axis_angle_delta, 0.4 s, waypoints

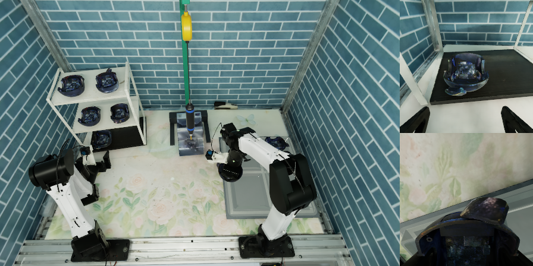R 279 -192 89, -2 6 -100, 94 -35 -4, 76. L 406 420 51, 98 7 -19, 7 -100 0, 89. Camera -148 -47 896, 62 -2 -78, -2 -100 1

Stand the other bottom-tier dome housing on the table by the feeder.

right position: -1.2 -9.8 -0.2; rotation: 0.03 -0.15 -0.99 14.8; gripper: 6.4
left position: 0.0 0.0 0.0; gripper: 9.0
